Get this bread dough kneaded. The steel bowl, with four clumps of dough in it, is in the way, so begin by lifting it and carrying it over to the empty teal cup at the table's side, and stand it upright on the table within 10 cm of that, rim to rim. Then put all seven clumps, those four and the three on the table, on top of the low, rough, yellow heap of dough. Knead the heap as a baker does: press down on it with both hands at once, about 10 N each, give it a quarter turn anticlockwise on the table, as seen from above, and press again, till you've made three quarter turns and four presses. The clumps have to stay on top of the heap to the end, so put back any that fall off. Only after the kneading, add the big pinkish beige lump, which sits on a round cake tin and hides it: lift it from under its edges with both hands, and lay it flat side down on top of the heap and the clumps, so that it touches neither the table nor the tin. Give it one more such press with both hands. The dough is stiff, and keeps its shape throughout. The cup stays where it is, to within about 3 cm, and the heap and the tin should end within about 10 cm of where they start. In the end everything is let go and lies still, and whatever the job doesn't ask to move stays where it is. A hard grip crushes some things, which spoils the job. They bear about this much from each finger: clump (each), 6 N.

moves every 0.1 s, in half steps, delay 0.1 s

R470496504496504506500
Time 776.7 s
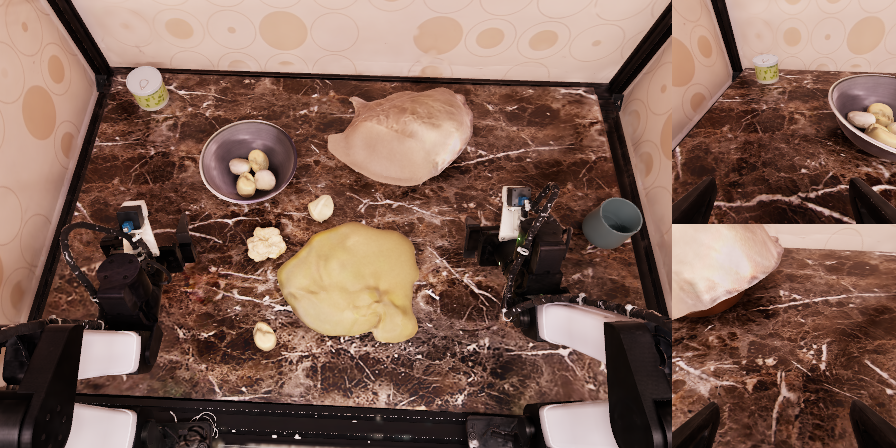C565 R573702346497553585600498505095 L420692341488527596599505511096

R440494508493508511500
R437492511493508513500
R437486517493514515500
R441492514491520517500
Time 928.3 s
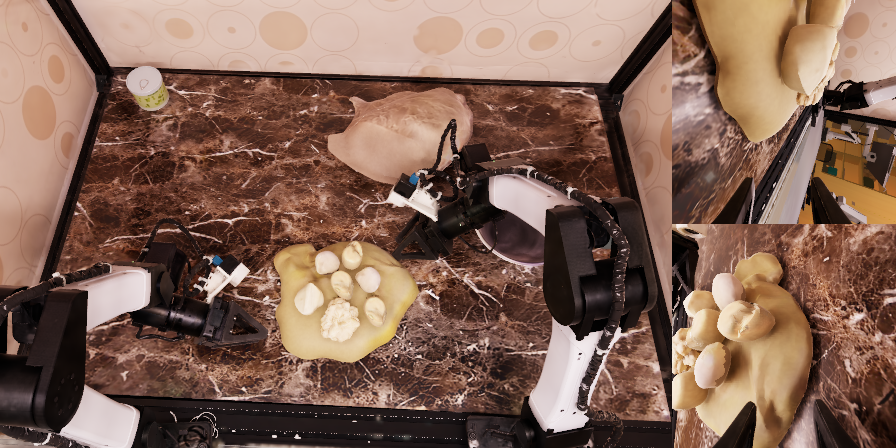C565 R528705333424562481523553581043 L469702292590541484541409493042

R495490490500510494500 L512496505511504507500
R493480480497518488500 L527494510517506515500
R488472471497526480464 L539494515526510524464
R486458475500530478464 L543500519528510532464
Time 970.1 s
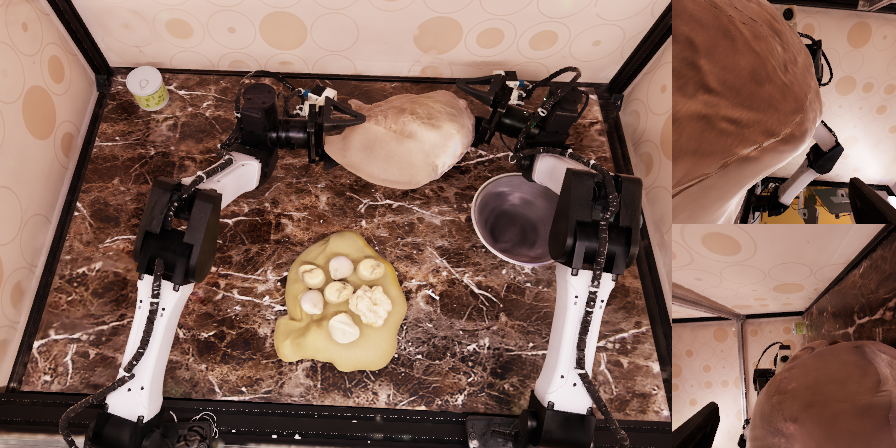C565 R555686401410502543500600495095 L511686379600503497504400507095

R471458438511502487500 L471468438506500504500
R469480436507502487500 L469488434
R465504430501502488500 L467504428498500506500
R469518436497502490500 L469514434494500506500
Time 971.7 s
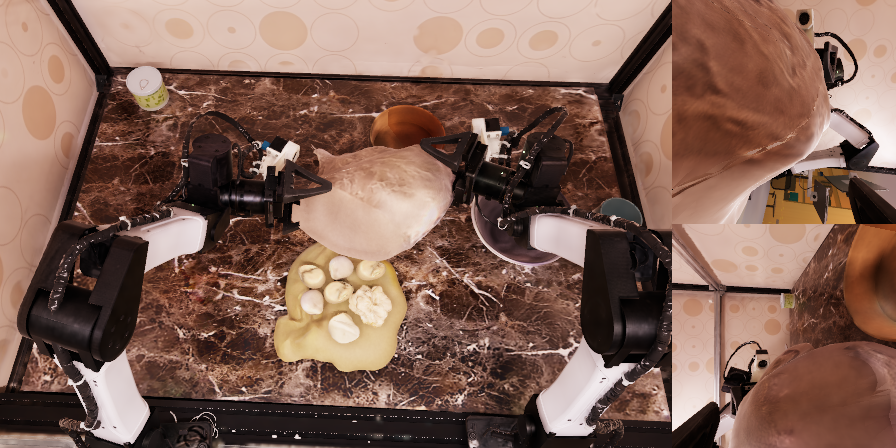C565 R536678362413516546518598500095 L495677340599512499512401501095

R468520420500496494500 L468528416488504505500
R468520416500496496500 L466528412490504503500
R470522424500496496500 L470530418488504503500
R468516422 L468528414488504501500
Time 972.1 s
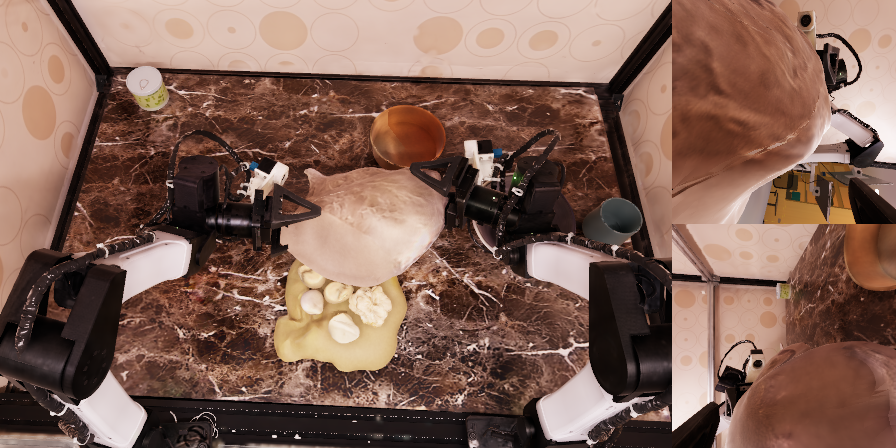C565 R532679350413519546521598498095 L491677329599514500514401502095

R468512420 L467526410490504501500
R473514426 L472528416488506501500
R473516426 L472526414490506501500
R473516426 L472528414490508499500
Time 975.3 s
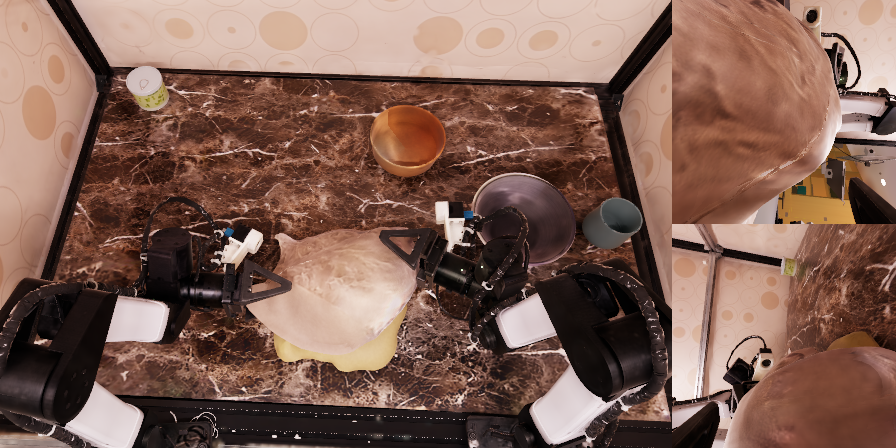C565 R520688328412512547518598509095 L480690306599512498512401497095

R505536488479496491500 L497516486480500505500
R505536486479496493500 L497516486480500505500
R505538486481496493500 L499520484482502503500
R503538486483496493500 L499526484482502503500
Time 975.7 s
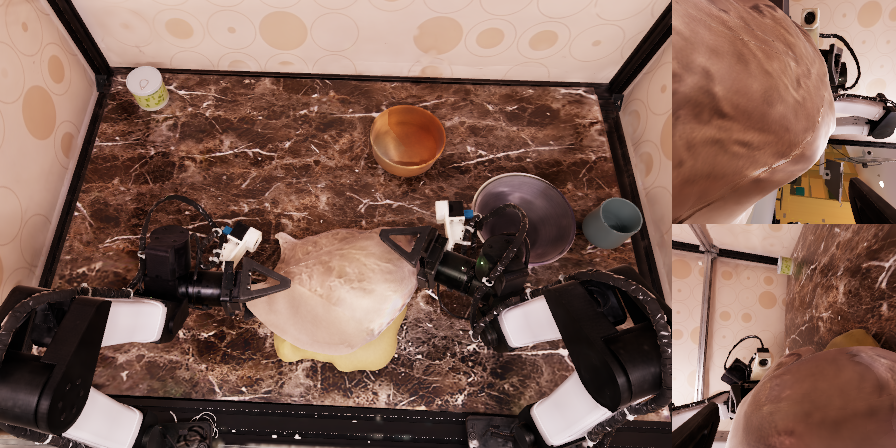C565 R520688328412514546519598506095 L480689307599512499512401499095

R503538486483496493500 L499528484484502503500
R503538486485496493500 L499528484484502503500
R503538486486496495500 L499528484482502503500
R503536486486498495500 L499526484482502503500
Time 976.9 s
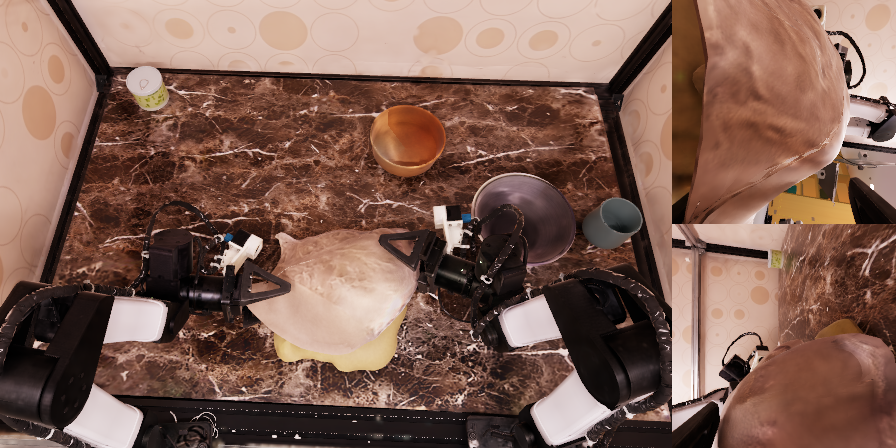C565 R521692327412518543521598501095 L480692305599513497514401506095

hold
hold
hold
hold
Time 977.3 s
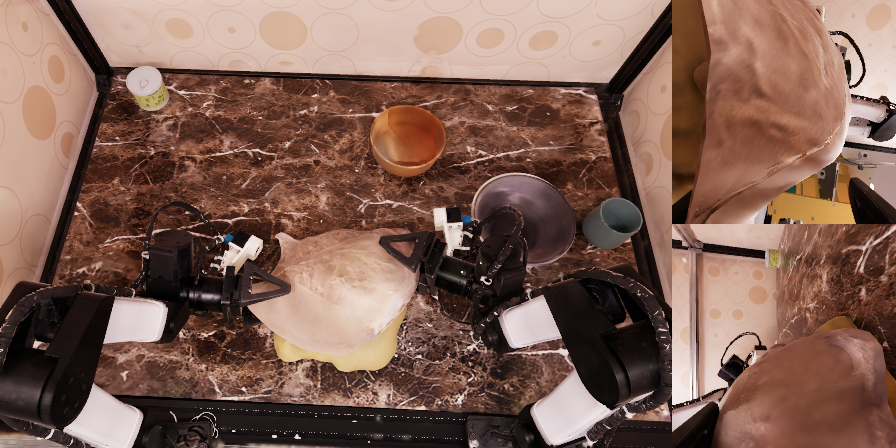C565 R521693326412519544522598501095 L480692304599514497514401506095

hold
hold
hold
R512498501 L486498497
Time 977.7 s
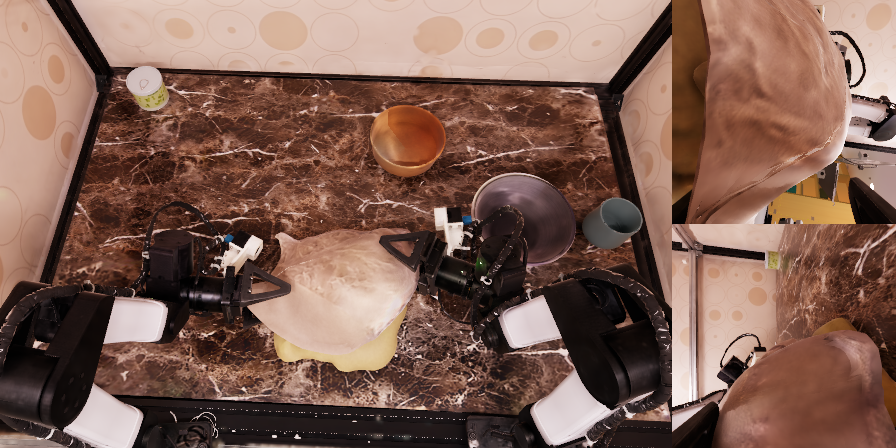C565 R521693326412519544522598500095 L480692304599514497514401506095

R524498500 L473500494
R534498498 L461500491
R536496493 L455498489
R539494491504492500500 L447496482
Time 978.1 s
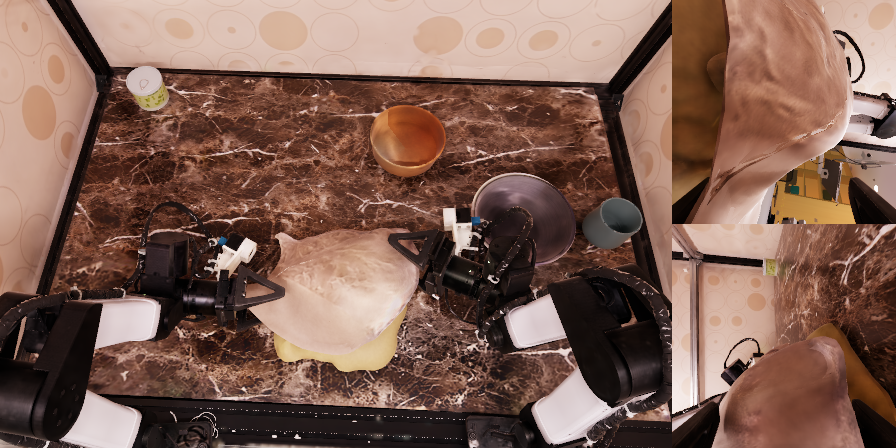C565 R525694327414520547521598498095 L476693304599515498516401505095

R543490489506490500500 L440494468496504496500
R549488486506490500500 L431496457494504494500
R551488482506488500500 L422492447489502493500
R550470468504482498500 L424466441494506500500
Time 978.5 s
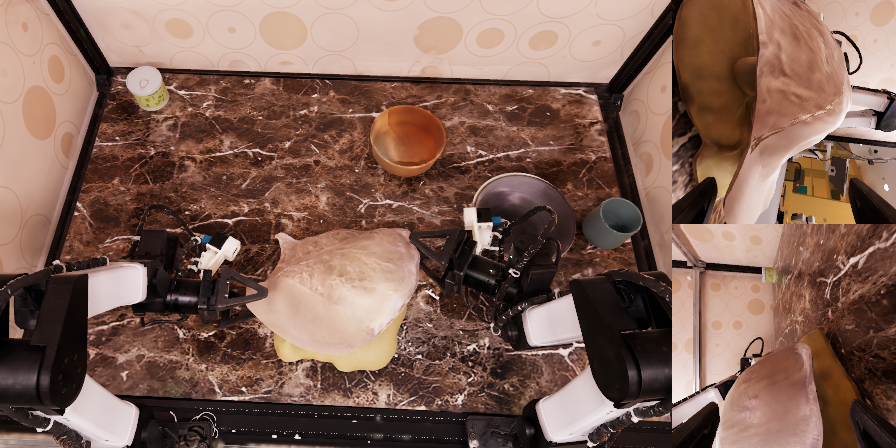C565 R535694328415520548522598498095 L469694304599517498517401501095

R547452455504478494500 L427440437501510508500
R514434437505474492500 L457418435507516518500
R483434425501472492500 L491412434508520524500
R453454435489466485460 L525416460504522528460
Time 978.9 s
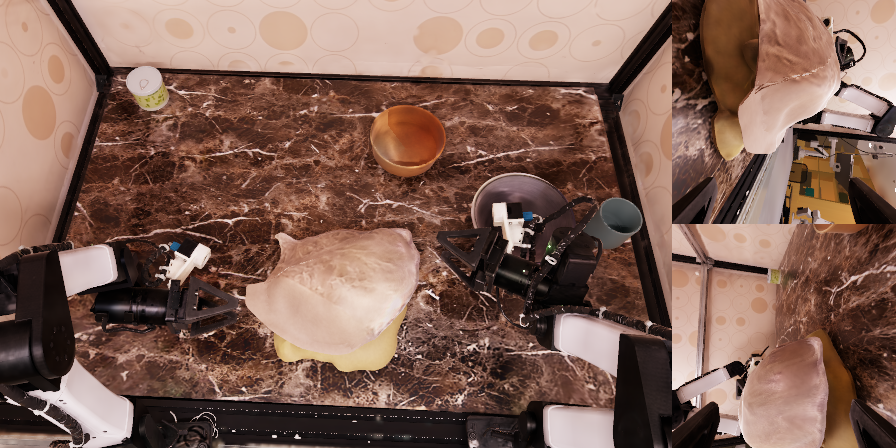C565 R543684325414520547526597505095 L460689298597523499523403494095

R441466456480460477460 L539430491492518533460
R434466481480460471460 L546446527482510535460
R437472486480464469460 L546458551480504535460
R453490481480472473460 L534472552482496531460
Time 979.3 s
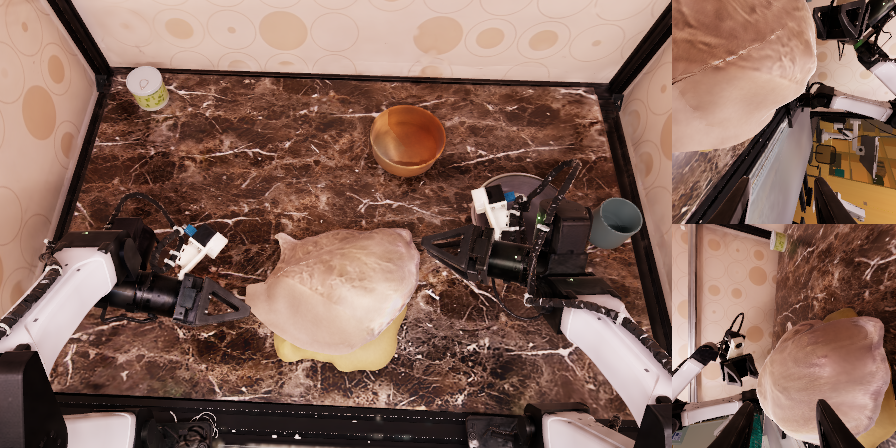C565 R534674322409530530534594509037 L467676296592538489536409481037

R458496479480474471479 L534478556484494531479
R458492479482472469500 L540482559486496533500
R461486481486474473500 L538484553490498529500
R464488475490470473500 L546496555494498529500
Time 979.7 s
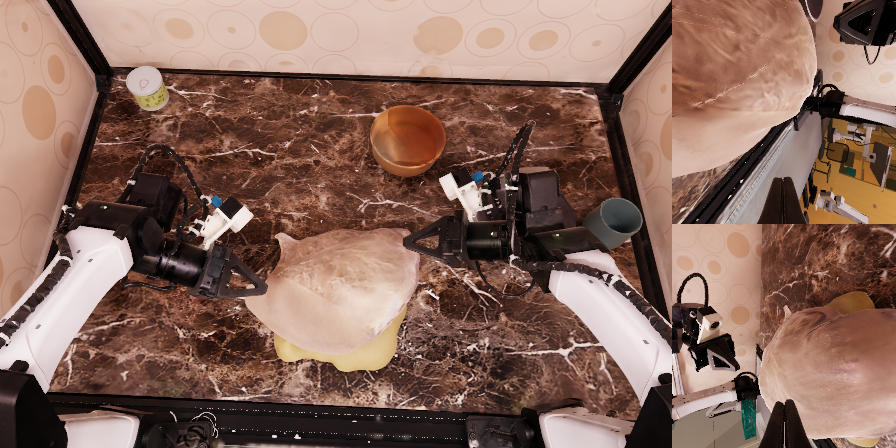C565 R525672322411544515545589508003 L474671304585551485548414481003

R467494464492468471500 L554506550494496530500
R476496468492472476500 L545508541496496524500
R469496458494468474500 L553514540499496520500
R464500448494466472500 L557524538503496520500
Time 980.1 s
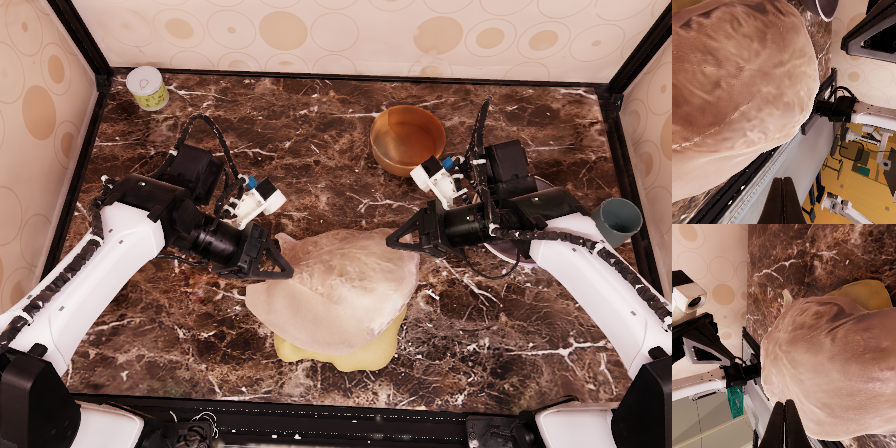C565 R520670321417555502555583513003 L483670309578560482557421479003

R469498456494472478500 L546522533503496514500
R477506462495478482500 L538524529503494512500
R486516467495484486500 L528526530503492508500
R482522473497488490500 L524530524502492506500
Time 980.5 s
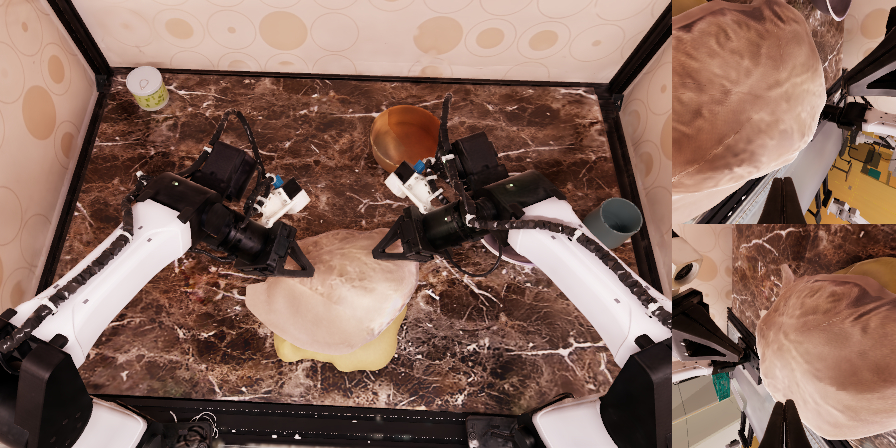C565 R515672316423564491561577520003 L490674310573565482562425477003

R478522477498490496500 L523534516500494504500
R487518487 L513532513498494504500
R493516490 L505530512496494504500
R495512492 L501526512496494504500
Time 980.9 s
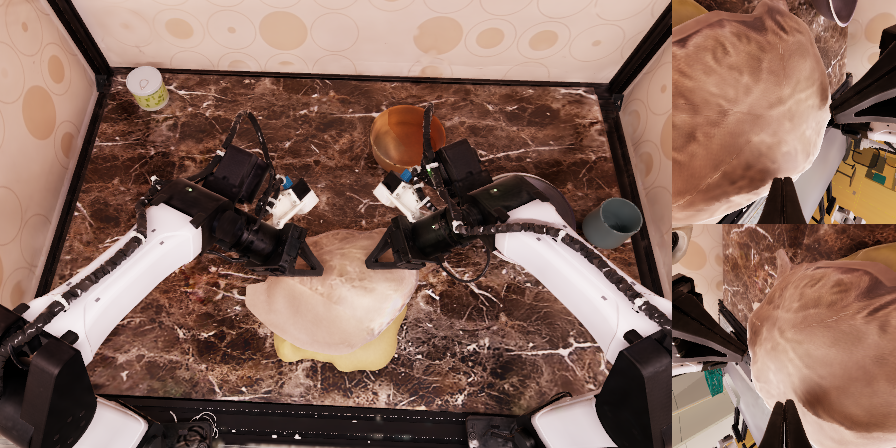C565 R512675314426566487563575522003 L493677311573566484562426476003

R495510492 L501526510496496504500
R495514490 L501530510496496504500
R497518490 L499534508496496504500
R503524488494500494500 L492542505493496511500
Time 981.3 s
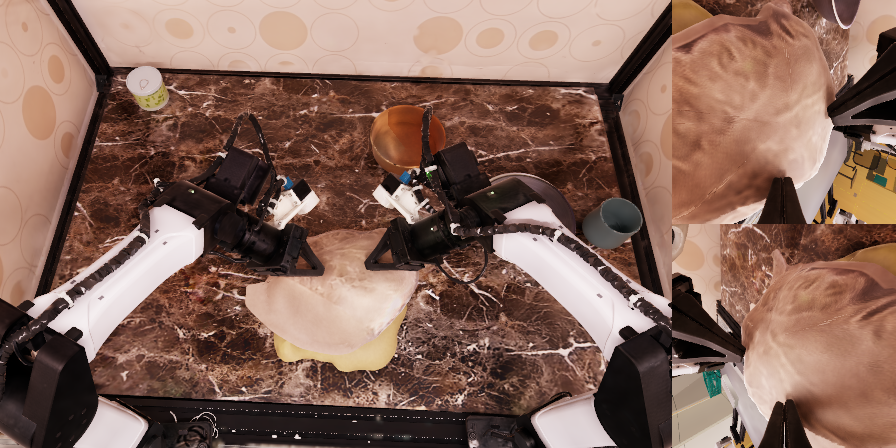C565 R512677314426566488563575522003 L493678312573566485562426476003

R509530485491500489500 L486550501491494515500
R515540483489500483500 L480560499489494521500
R519548481488502479500 L474568498488492525500
R523554480486502477500 L471572494486492527500
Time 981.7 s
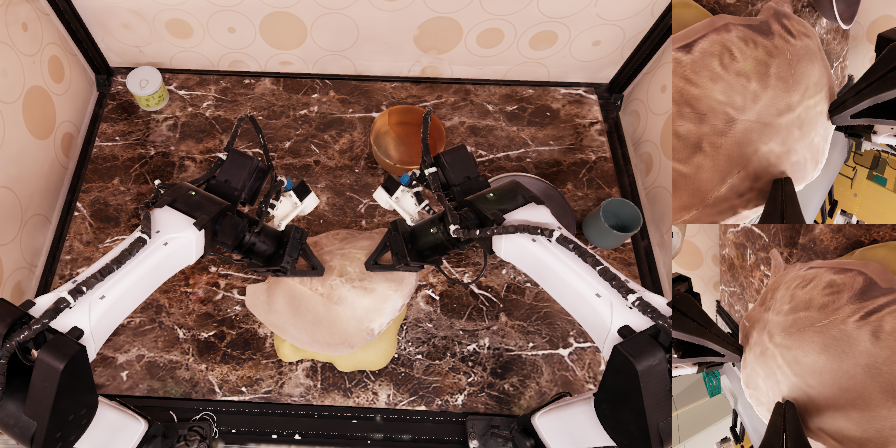C565 R512678314426566488563575522003 L493679312573566485562426476002

R525558478486502475500 L469576492484492529500
R526562478484502473500 L465580492484492533500
R530566478484502469500 L463584491482492535500
R532570478484504467500 L461588491483492537500
R534576477483504465500 L459594491483490539500
R536578475483504463500 L457598491481490541500
R536578475483504463500 L457596491483490539500
R536576477483504465500 L457596491483492539500
R536576477483504465500 L457596491483492539500
R536576477483504465500 L457596491483492539500
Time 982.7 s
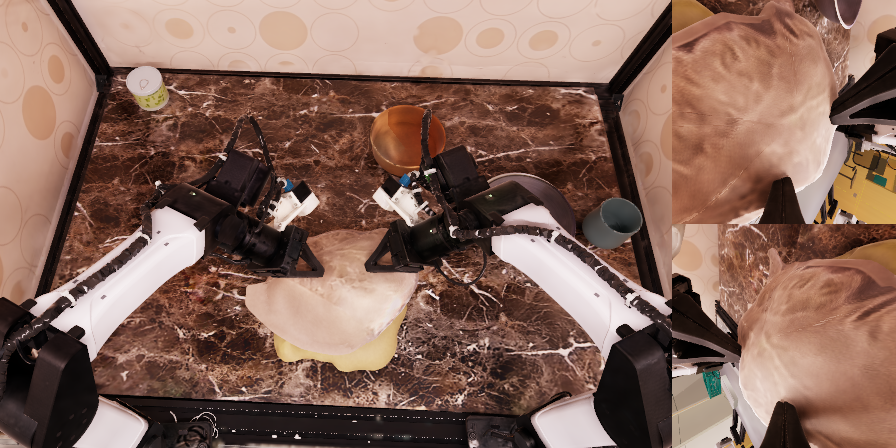C565 R512678314426566488563575522002 L493679312573566485562426476002

R536576477483504465500 L457594491483492539500
R536576477483504465500 L457594491483492539500
R536576477483502465500 L457596491483492539500
R536576477483502465500 L457594491483492539500
R536576477483502465500 L457594491483492539500
R536576477483502465500 L457594491483492539500
R536576477483504465500 L457594491483492539500
R536576477483502465500 L457594491483492539500
R536576477483502465500 L457596491483492539500
R536576477483502465500 L457594491483492539500
R529550484488502475500 L468564494488494529500
R519526491493502484500 L478536498491496519500
R518496497497500492500 L482502501495498510500
R514468503500500500500 L486472505498500502500
R537450511500506500500 L461454517498492502500
R560436520500514498500 L442440526498484502500
R574434525500520500500 L425436541500476500500
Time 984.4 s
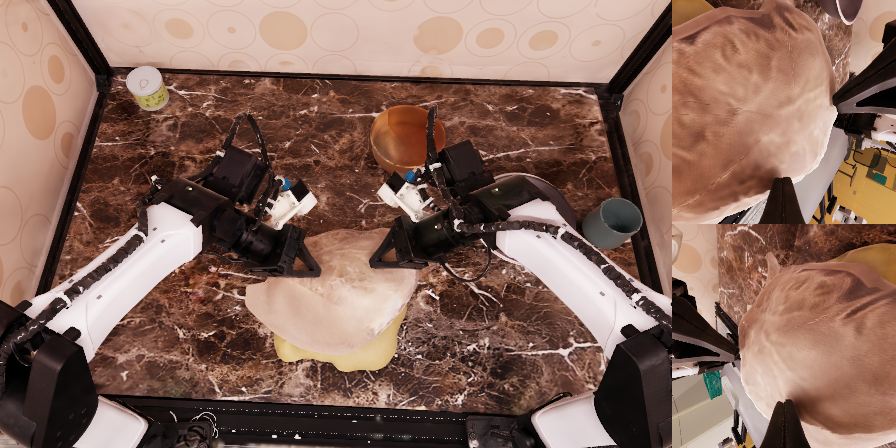C565 R515676316426567489564574519002 L491677312572567484564426477002

R578434519500522500500 L421440544500472500500
R561446508500516502500 L436456533500478500500
R562454504498518502538 L434466527498478500538
R564458503500518502538 L432470525498476500538
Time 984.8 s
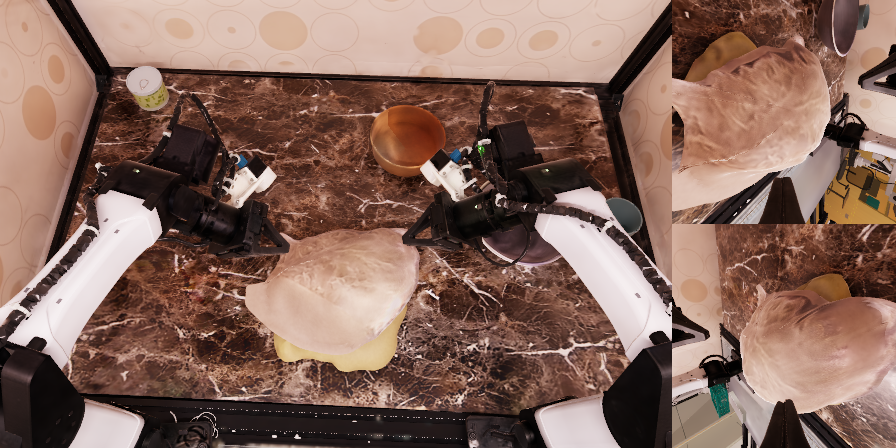C565 R527670322426567500567573510011 L479670318574568495566427486011

R560458502500516502520 L434470525500476500520
R554458500502514504536 L439470522502478500536
R542460497502512504535 L449472518502484500535
R534464494502510504518 L455476515500486500518
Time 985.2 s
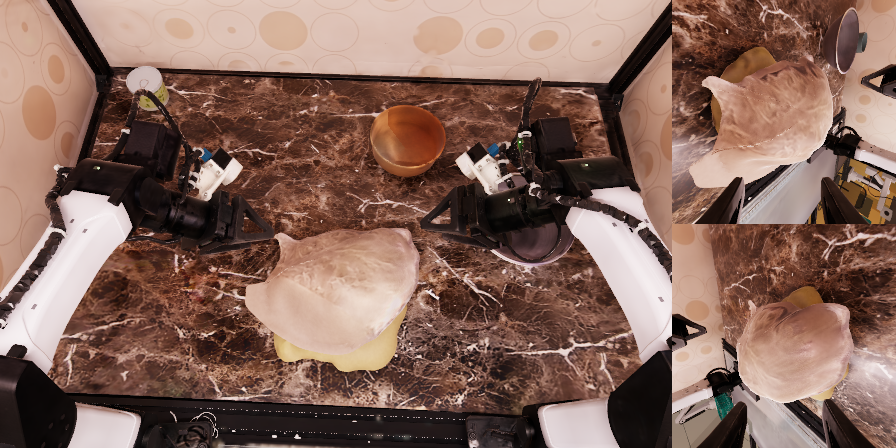C565 R538668325427568508568573501065 L470667322573568503568427494065

R527464492502508504500 L461478515500486500500
R517466491504504504500 L473480512502490498500
R513466491504502504521 L477480510502492498521
R511466491504502504521 L477480510502492498521
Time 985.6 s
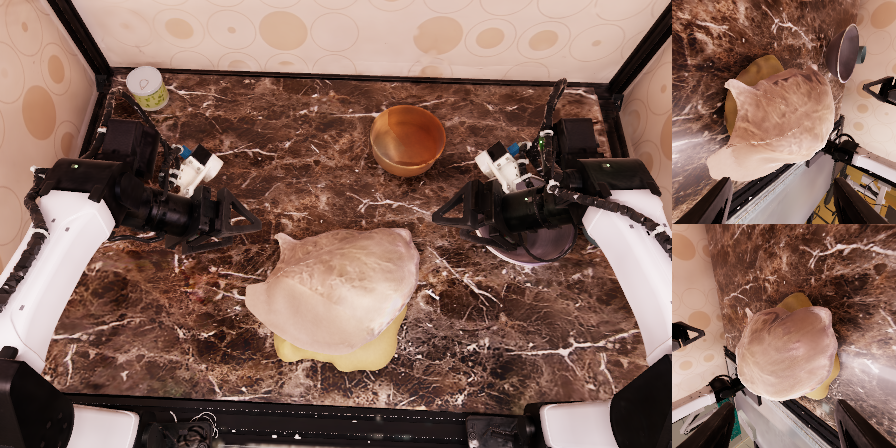C565 R543667326428568512568573497079 L465666323573568507568427498079

R513466491504502504512 L477480512502492498511
R514466493504502504500 L477478512502492498500
R514466493504502504500 L477476512504492498500
R509466491504502504500 L481478511504492498500
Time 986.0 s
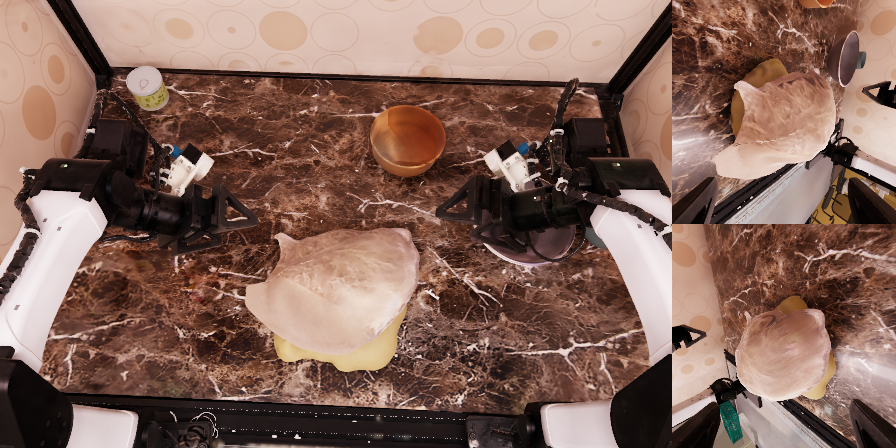C565 R545666327428568514568573495094 L462666324573568509568427501094

R505468490504500504500 L487480509502494498500
R499470488504498504500 L492480507
R497470488504498506500 L492482507
R497470488504498506500 L492482507
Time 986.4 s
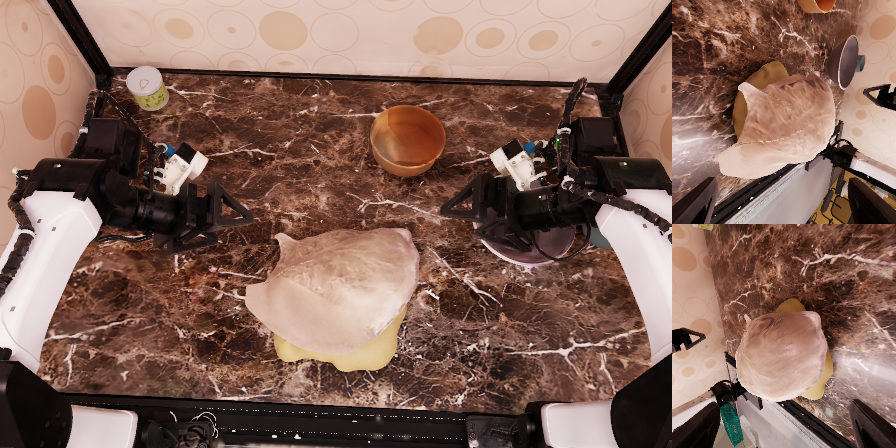C565 R547666327429568515568573493094 L461666324572568510568427502094

R497470488504498504500 L493482509
R495472490504496504500 L494486506
R493480492502496504500 L498490502
R496492494
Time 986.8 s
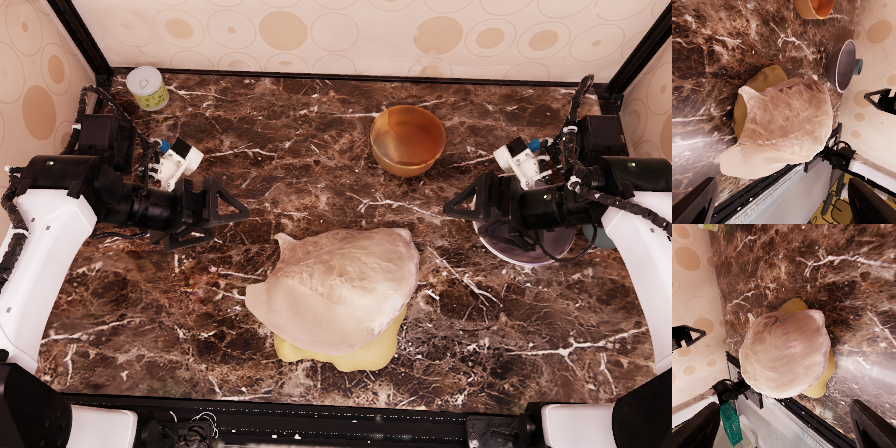C565 R547663327428568517568573496094 L460664325572568512568427502094

R496500496
hold
hold
hold
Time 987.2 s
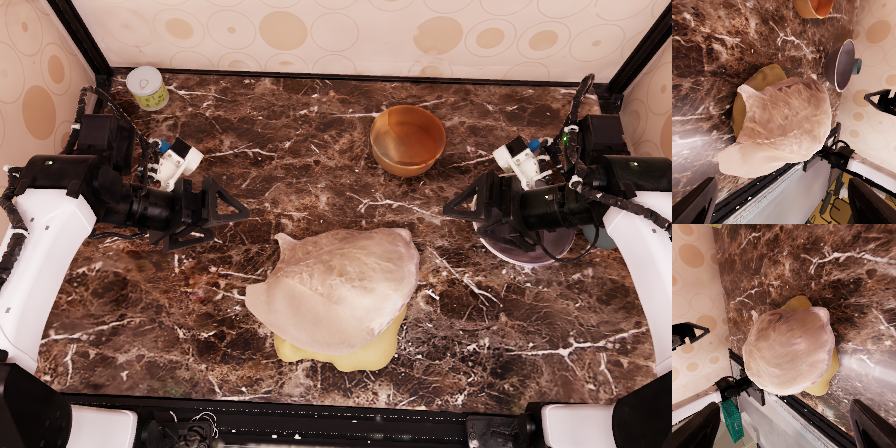C565 R547662326427567516567574496094 L460664325573568511568427502094

hold
hold
hold
hold
